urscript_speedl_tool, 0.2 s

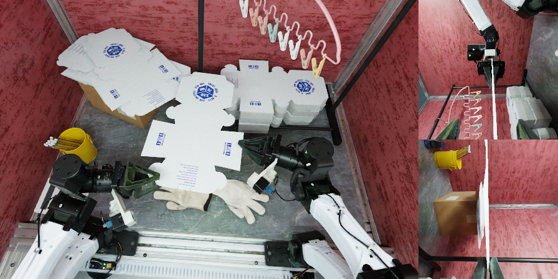R 99 573 320, -94 0 35, 0 -100 0, 1. L -123 566 213, 100 0 2, 0 100 3, 54. Camera 853, 1 86 50, 100 -1 0

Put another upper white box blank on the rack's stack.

speedl(in_tool([0.006, -0.011, 0.002, 0.02, 0.06, 0.03]), a=5) # right
rq_move(255) # right
speedl(in_tool([0.012, 0.000, -0.012, -0.01, 0.08, 0.00]), a=5) # left
rq_move(115) # left
